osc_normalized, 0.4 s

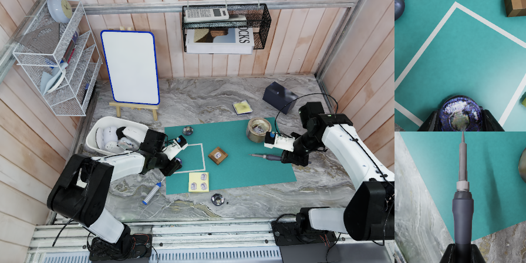R 225 -271 122, 11 26 -96, 93 -38 0, 15. L 294 119 18, 32 -46 -83, -82 -57 0, 44. Camera -141 43 871, 56 -2 -83, -7 -100 -2

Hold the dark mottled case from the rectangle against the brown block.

[0.000, 0.000, 0.000, 0.000, 0.000, 0.000, 1.00, -0.038, -0.255, 0.219, -0.010, -0.004, 0.053, 0.31]
